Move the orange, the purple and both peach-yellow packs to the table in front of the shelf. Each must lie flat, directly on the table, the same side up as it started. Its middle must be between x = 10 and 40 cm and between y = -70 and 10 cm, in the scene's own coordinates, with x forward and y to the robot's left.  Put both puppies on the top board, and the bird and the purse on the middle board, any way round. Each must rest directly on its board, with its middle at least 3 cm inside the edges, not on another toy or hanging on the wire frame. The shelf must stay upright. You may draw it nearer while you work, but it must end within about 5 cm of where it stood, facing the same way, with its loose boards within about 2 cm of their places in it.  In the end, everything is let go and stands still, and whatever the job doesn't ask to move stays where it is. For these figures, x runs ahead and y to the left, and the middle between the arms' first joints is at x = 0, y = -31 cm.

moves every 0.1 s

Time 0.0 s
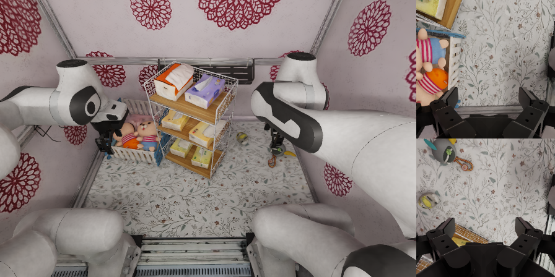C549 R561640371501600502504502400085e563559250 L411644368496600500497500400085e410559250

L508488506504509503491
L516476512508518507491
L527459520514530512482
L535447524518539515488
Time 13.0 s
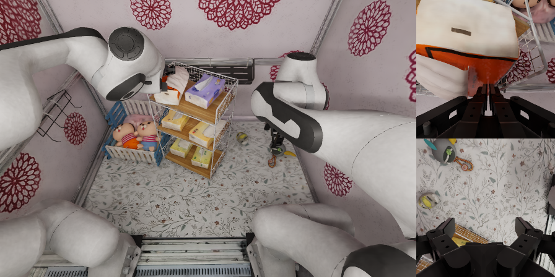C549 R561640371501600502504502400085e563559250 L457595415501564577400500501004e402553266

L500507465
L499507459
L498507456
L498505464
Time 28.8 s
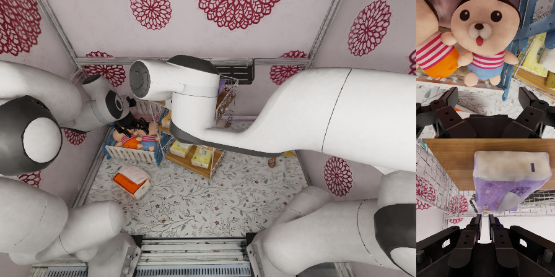C549 R503593399543551575413500549015e569551276 L418671405520598507598480501085e413551297

R505525527500497498492 L510492507503501499500
R498528513500497498486 L509493505503501499500
R495526505501498499489 L508494504
R496521503 L504496501
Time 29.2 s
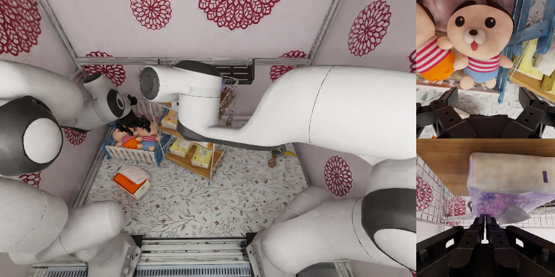C549 R505600403543551575412503548004e568550278 L420670406521597508598479501085e413551297

R491514492 L502497500
R485508482 L500498499
R480506472
R479506464
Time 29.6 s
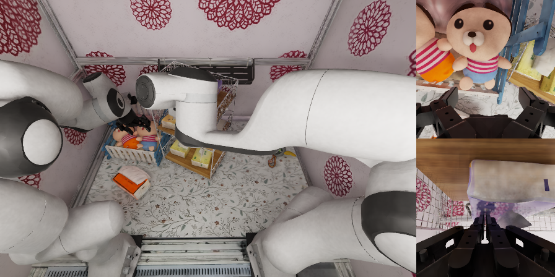C549 R502601401542550576412502547004e567550278 L420669407521597509598479501085e414551297

R481506459 L500501498
R483506457 L500502498
R484506457 L500502498
R485506457 L500502498
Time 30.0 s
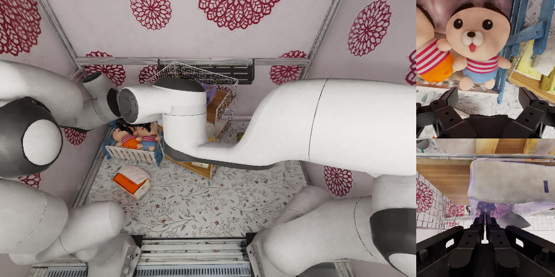C549 R494601390541549577411502546004e567550276 L420669407521597509598479500085e414551296

R485507458 L500501498
R485507458
R490505469
R495502480
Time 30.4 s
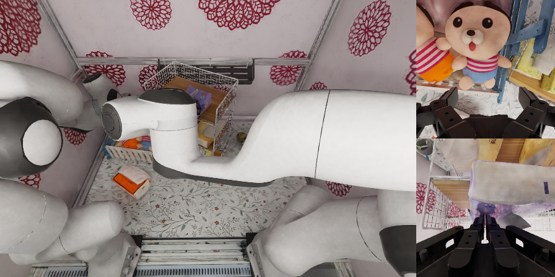C549 R490601380541548577411502546004e568551274 L420669406521597509598479500085e414551296

R500488491
R503475498499502502496
R503476499499502501514
R502482499
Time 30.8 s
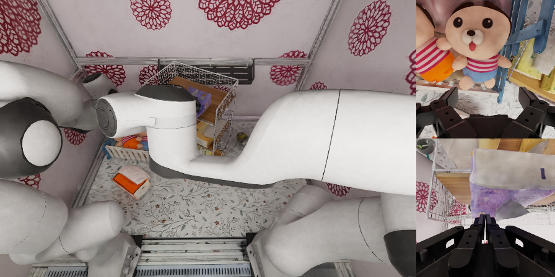C549 R490596379541548577412500547007e569551274 L420669406521597509598479500085e414551296

R502491499
R501498499497501500492
R501500499497501500486
R501499500498501500490
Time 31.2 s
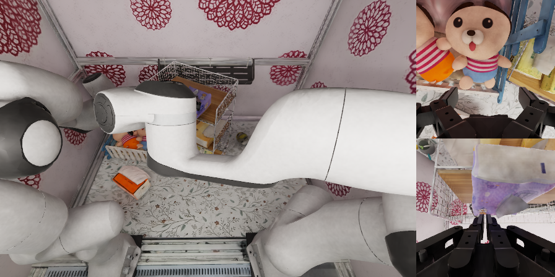C549 R490595378541549576412501547005e569551273 L420669406521597509598479500085e414551296

hold
hold
hold
hold
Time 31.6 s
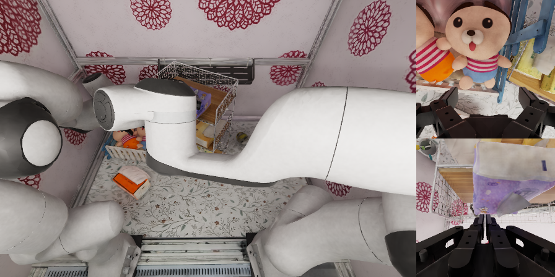C549 R490594379542550576412501548004e569551273 L420669406521597509598479500085e414551296

R487501486504496503496
R476500472509492507514
R464502457515489514500
R458503447521487520500
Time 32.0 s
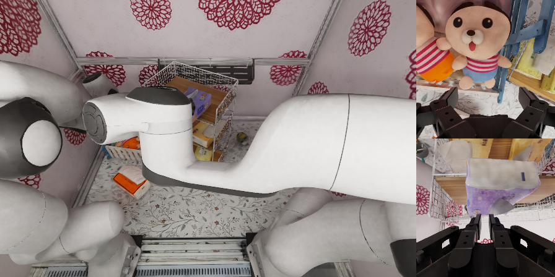C549 R483594372534548581410493543016e570551272 L420669406521597509598479500085e414551296

R472510458526494530508
R487515474529501539500
R500520490530507546520
R505523499530510549519
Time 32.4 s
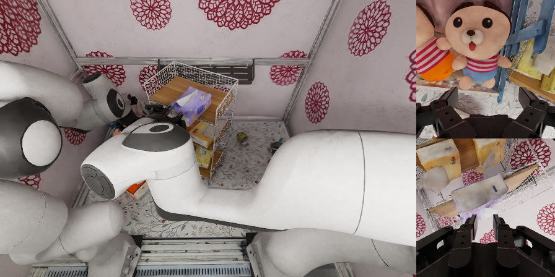C549 R476597363522536591421452538028e573553266 L420669406521597509598479500085e414551296

R507525501530511551533
R506525501530511552525
R504524500530510552534
R503523500530510552526
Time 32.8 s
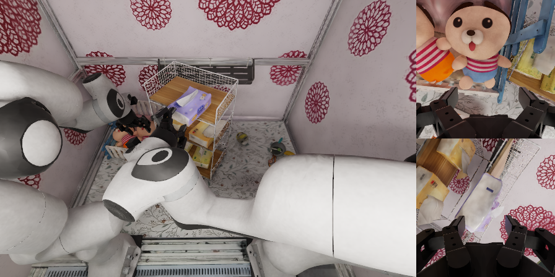C549 R477603364522520596461412527062e570554262 L420669406521597509598479500085e414551296

R502521500527509545527
R501518501523508538519
R499513502516504524510
R498508502510501514500
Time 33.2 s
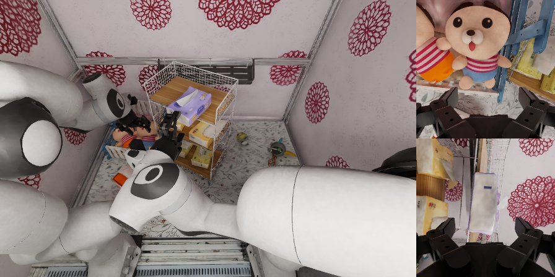C549 R478608363526509596495401511085e565554262 L420669406521597509598479500085e414551296

R498504502506499507500
R498501501505499504500
R498501501505498503500
R497501501505498502500
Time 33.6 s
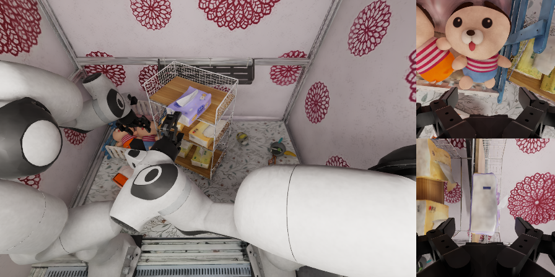C549 R478608364526508596499400508085e564554262 L420669406521597509598479500085e414551296

R498502500503498502500
R500504500
R502503500
R502502500
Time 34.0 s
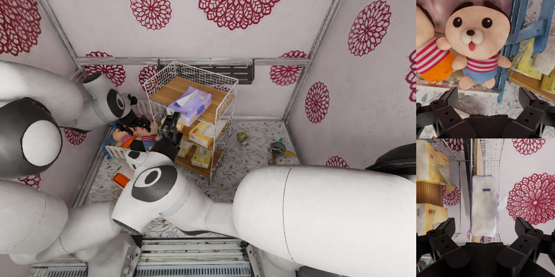C549 R478609364524506597501400506085e563553263 L420669406521597509598479500085e414551296

hold
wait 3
R501499511500503500500
R503500523500507500500
R506500533500507500500
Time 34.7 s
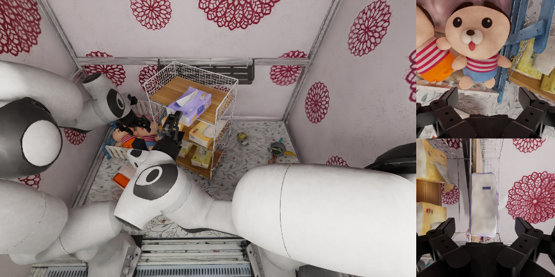C549 R479609366527505596500400505085e562553263 L420669406521597509598479500085e414551296

R506501538499507500500
R503501534499505500500
R502501528498503500500
R498500518498501501460
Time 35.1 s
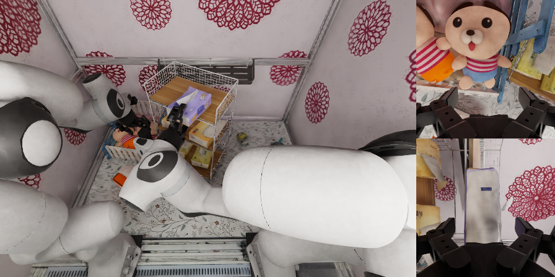C549 R482609375531504595499400504083e559552267 L420669406521597509598479500085e414551296

R496500510498500501460
R494499505498500501460
R493499503498500501460
R493499503498500501460
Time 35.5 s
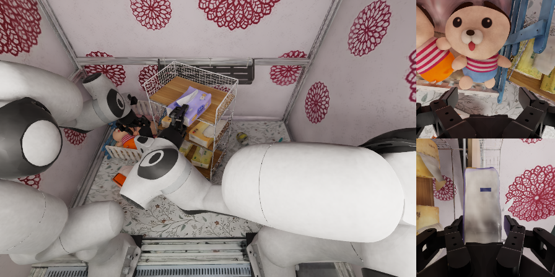C549 R483609376531504595500400504050e558552267 L420669406521597509598479500085e414551296

R493499502498500501460
R494499501498500501460
R493499501498500501463
R488491491498499501465
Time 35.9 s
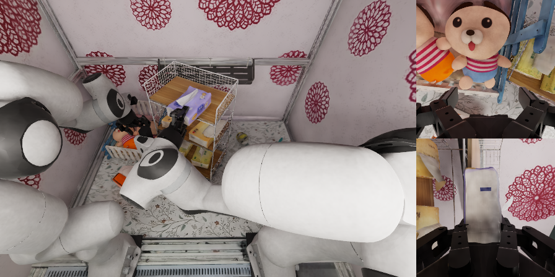C549 R483609376531504595500400504035e558552267 L420669406521597509598479500085e414551296

R483482481498499501465
R472482460498494501465
R466483441498490500490
R472489426497491498490
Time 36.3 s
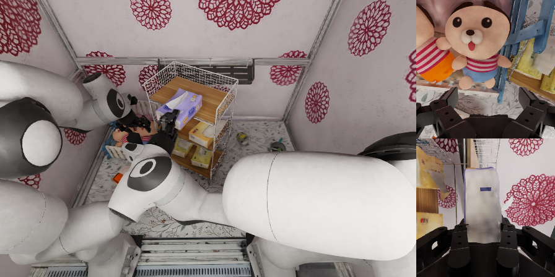C549 R474606366524505597502400505035e560553265 L420669406521597509598479500085e414551296

R481495419497493497490
R512507426495504496490
R538519435493514494490
R559529445491522493490
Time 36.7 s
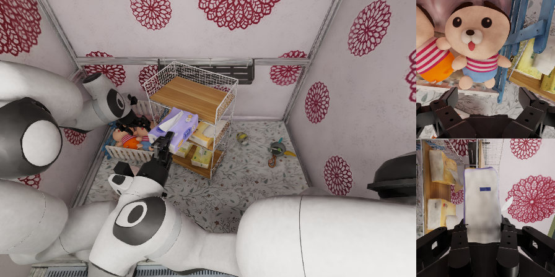C549 R475609344526508596501400508036e565554260 L420669406521597509598479500085e414551296

R568535451490526492490
R571538453490527492490
R572540454490528492490
R571546459490528495490
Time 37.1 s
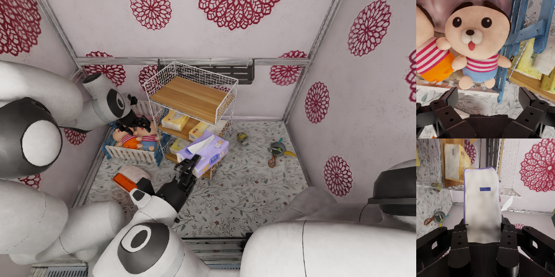C549 R493619331548513587497401516036e565555258 L420669406521597509598479500085e414551296

R571551465491528497490
R569558479493528500490
R568562490494528503490
R564566507496528506490
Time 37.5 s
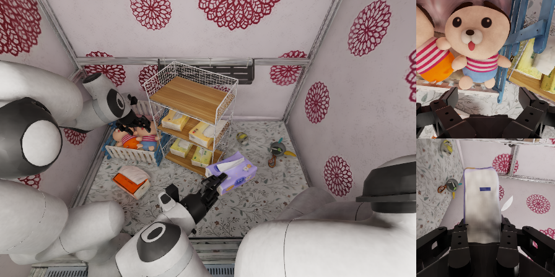C549 R516636324571518568504402522036e562555259 L420669406521597509598479500085e414551296

R560570518497526509490
R553573532499524513490
R548574539500522515490
R544573544501521516490
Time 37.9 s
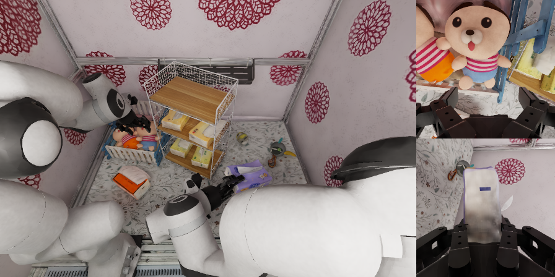C549 R531653331581525554517403518036e556553264 L420669406521597509598479500085e414551296

R540571548502519516490
R537572549503518516490
R536575548502518516490
R533579539501516514490
